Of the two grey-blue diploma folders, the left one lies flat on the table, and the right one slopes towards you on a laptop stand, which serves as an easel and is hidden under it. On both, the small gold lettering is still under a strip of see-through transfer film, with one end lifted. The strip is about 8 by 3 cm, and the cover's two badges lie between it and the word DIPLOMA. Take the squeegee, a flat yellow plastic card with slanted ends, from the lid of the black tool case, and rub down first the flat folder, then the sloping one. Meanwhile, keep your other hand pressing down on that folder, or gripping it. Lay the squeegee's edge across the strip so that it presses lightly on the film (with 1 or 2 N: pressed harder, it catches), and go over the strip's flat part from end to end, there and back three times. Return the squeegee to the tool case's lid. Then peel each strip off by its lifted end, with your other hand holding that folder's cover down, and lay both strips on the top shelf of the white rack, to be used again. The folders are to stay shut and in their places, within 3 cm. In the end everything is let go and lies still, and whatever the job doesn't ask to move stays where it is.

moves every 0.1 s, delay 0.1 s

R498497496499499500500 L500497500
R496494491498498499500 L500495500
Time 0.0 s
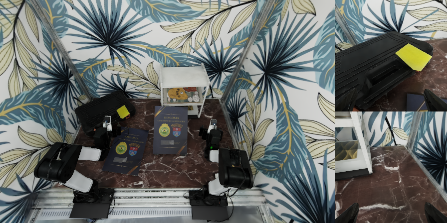C551 R575697376522533592597495478094 L411693379488526596598517507093

R489485478495494499500 L501488501
R484477467493492498500 L501480503500499499500
R471474453487487497500 L506477513497493496500
R460480443481483496500 L510479523493488493500
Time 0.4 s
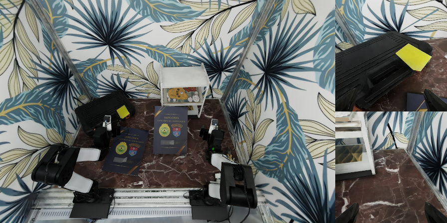C551 R573687370519532593598494482094 L411691379488526596598517508093

R442498442473479496500 L513490529488483490500
R432509446469478495500 L510503527484479489500
R424522454467479493500 L506518525480477489500
R427529458468483491500 L505524522479476489500
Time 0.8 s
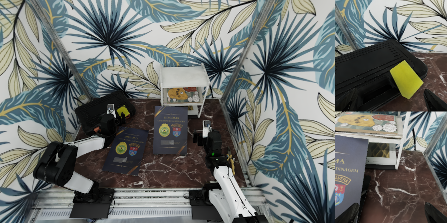C551 R551676356497542591599490508094 L418682391480532593598508518093

R433529464471487490500 L505521520480476489500
R437523471476490491500 L506517519481475489500
R439518478480492492495 L506517517481476490500
R438515483483492493495 L505520514481477491500
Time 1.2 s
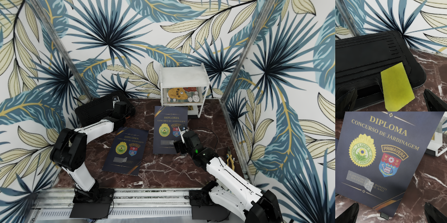C551 R523685345481568571592487537094 L423684403469549581593500536093

R437514489485492495491 L501527504483481493500
R435515492486491496494 L498532497486485496500
R436519495486491496488 L495532489489489499500
R434521496486489497491 L495526490493493501500
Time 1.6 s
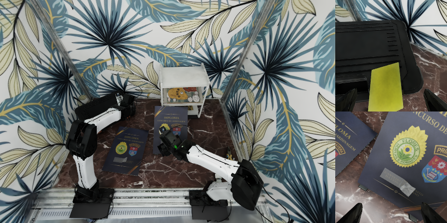C551 R500692342478580556585488552083 L425689408462562569586497550093

R434524498486488498484 L496516493496495502500
R434525498486488498489 L497510496498496502500
R435526498486487498484 L497509496498497503500
R435527497487487497489 L497508496498497503500
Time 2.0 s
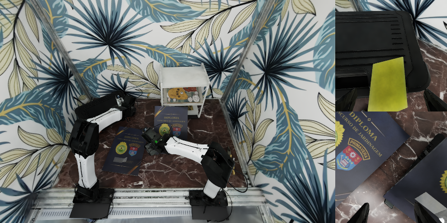C551 R478700343474587541578493563063 L425693407461565565585497553093

R444524496488487497487 L497507496498498503500
R453522494489488496493 L497506496498498503500
R470516493491490496494 L497506496498498503500
R481512492492493496500 L498506496498498503500
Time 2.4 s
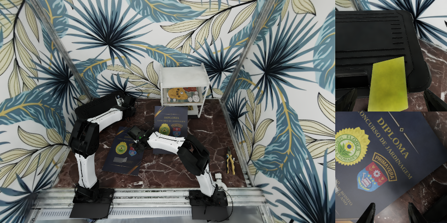C551 R459708345471591529570500571048 L425694407460565565584498554093

R494508491494495496500 L498505496
R499505491496496497500 L498503497
R502504492497497497500 L498501498
R501503493498498497500
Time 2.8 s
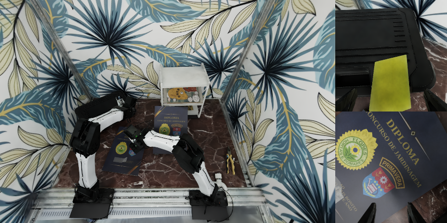C551 R456710345471592525568502573046 L424695406458565564584501555093

R502503493498498497500
R502503494498498497500
R501502495498498498500
R500502497
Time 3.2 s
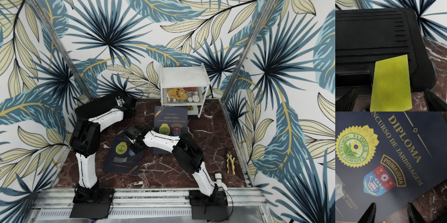C551 R456710344472593524567501574046 L424695406458565563584501555093

hold
hold
hold
hold
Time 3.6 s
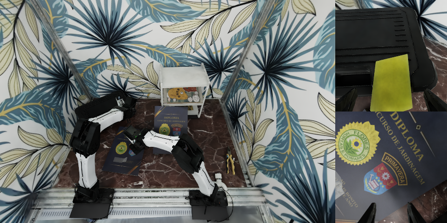C551 R456711343473594523567501575046 L424696406458565563584501555093

hold
L500500501
L500501501
L500504502
L500507502501501499500
L500507503
L500508504
L502507506
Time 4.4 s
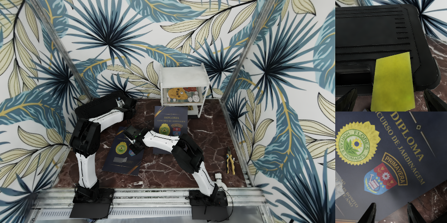C551 R456711343473593522566502575046 L424697405457565563584502555093

L503506506
L502509505
L502511504500502499500
L502512504
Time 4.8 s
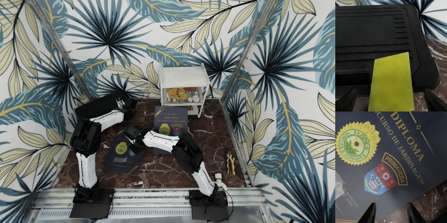C551 R456711343473593522566502575046 L424699406458564564584500555093

L502512504
L502512504
L502512504
L502512504
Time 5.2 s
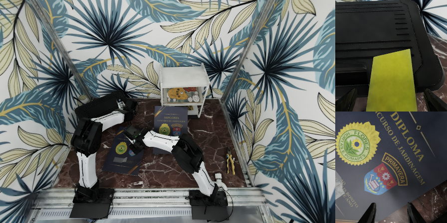C551 R456711343472593523566502575046 L424701406458564564584501555093

L502512505
L502511504
L501511504
L501512503
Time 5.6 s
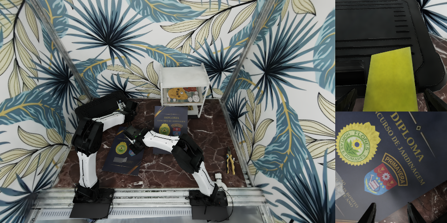C551 R456711343472593523566502575046 L425703406458564564584499555093

L500500500500500500500
L500500500
hold
hold
L499500500500500500461
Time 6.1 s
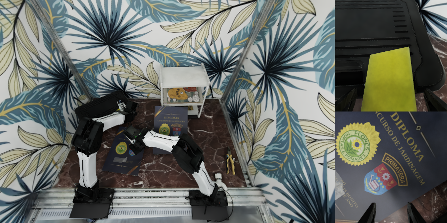C551 R456711343472593523566502575046 L425703406459564565584498554093

L499500500500500500461
L499500501500500500479
L502501503500501499487
L502501503501501499487
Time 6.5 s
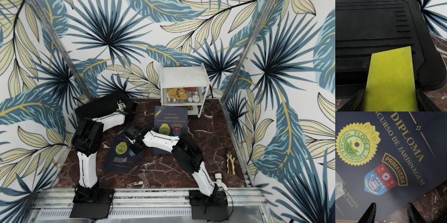C551 R456711343472593523566502575046 L424703406457564564583500555069

L502501503501501499487
R500502501 L502497503
R500504503501500500500 L502494503
R499511506502500501500 L502484503
R499518510503500502500 L502474502
R502526508 L502460495500499497490
R506532506502499501500 L502446488500498495490
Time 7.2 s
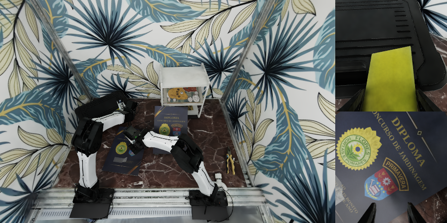C551 R454713344470592524566502575046 L425702406458565563584501555069

R508528502 L503449464497493489490
R510521501 L503457441495489483490
R510515501 L502473423492485480490
R511514499 L505487413488484478490
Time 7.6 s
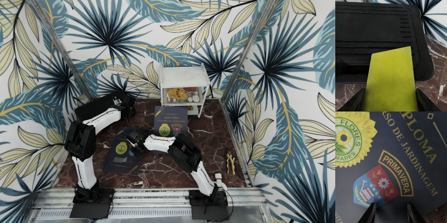C551 R456720344469592525565501576046 L425690398462571560580493560069

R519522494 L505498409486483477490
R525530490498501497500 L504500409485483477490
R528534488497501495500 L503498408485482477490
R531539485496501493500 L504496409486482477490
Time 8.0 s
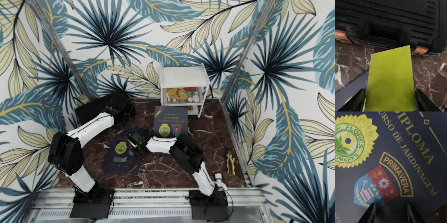C551 R455720344462588529565502576046 L426688374471584546567484572062

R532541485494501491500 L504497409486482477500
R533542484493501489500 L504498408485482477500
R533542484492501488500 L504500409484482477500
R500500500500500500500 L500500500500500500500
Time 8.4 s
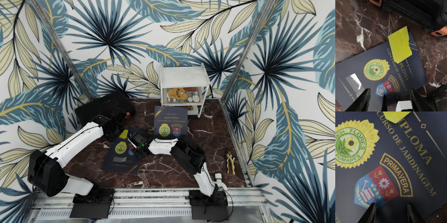C551 R455720344458585533564503576046 L428686350487593534550477583055

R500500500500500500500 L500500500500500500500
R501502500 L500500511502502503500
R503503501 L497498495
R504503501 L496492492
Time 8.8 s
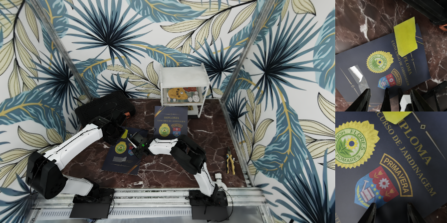C551 R455720345458584533564503576046 L430688348490594531548477585055

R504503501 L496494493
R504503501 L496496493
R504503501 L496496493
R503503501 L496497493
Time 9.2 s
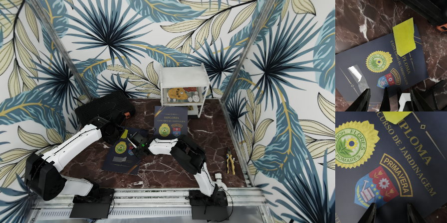C551 R455720345458584533564503576046 L430687348491594533548475584055

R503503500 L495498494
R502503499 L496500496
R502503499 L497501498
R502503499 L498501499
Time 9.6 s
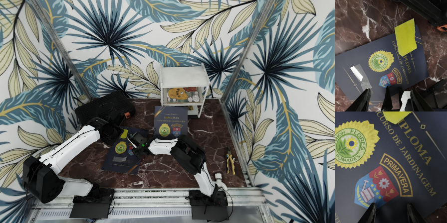C551 R455720345458584533564503576046 L429686347490594532548476584055

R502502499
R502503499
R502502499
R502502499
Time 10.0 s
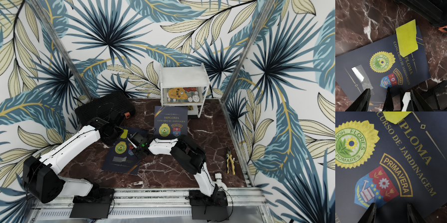C551 R455720345458584533564503576046 L428686346489594532548477585055

R503501498 L500501503500499501500
R505499496 L499503506501498503500
R510495493 L497508513501496509506
R515492489 L497513520501493514506
R524487481 L496518531503490521512
R530482475 L494517539506488526509
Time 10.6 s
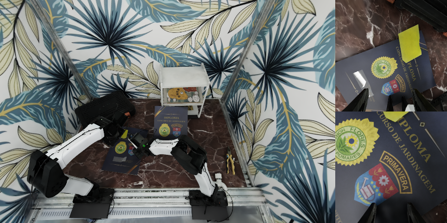C551 R458720343458585533564502576046 L427691350476593529547485587064

R534479471 L491516545508486529514
R531476470 L489516546509485531509
R523474473503500505500 L488516542509486531511
R517474478503500506500 L487516536508487530506
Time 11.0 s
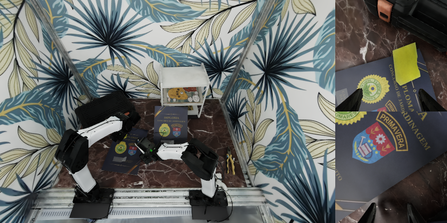C551 R470719333462588529564502577046 L426698362450582528540493591079

R509477486504501506500 L488516526506490525505
R504480492504501505500 L490517520505492520500
R499483496504501505500 L492515512504495515500
R498485500504502504500 L494514508503496511500
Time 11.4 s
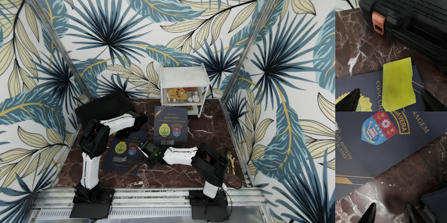C551 R474716328461587529564503577046 L423706370430567526532497595085

R497485502504502504500 L495510505501497508500
R496484502504501504500 L497507504500498506500
R496484502504501505500 L497504502500499504500
R495484502504501505500 L497503500499500504500
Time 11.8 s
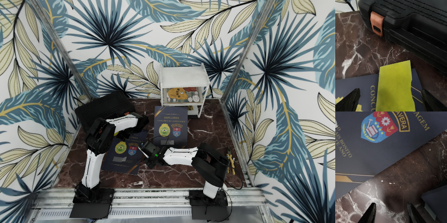C551 R475716327461588529564503577046 L423709372426562526529496595085

R496486502504501504500 L497503499498500503500
R496491502503501503500 L498503499498500503500
R498496502 L498503499498500503500
R499499502 L498503499498500503500
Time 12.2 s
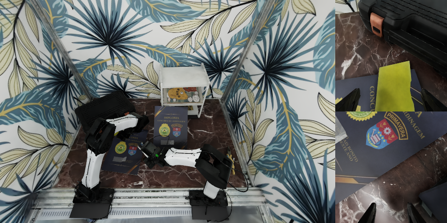C551 R474713328459585532565503576046 L422709373425561526529495595085

L498503499498499502500
L498503499
hold
hold
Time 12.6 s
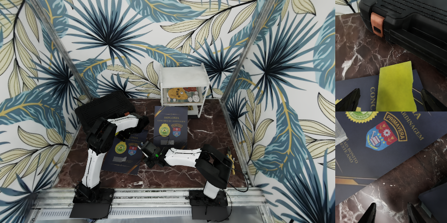C551 R474712328458585532565503576046 L422710372424560525529497596085

hold
hold
hold
hold
